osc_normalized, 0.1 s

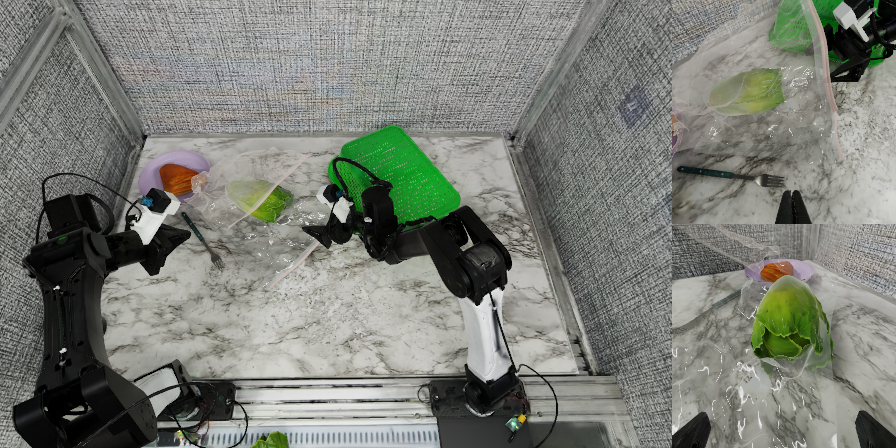R 417 40 77, 38 88 -28, 92 -40 -1, 90. L 276 295 225, 57 -59 -57, -72 -70 1, 0. Camera -106 13 894, 52 -2 -85, -2 -100 2

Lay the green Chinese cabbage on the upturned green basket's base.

[0.047, 0.084, -0.004, 0.003, 0.005, 0.014, -0.98, 0.000, 0.000, 0.000, 0.000, 0.000, 0.000, 1.00]
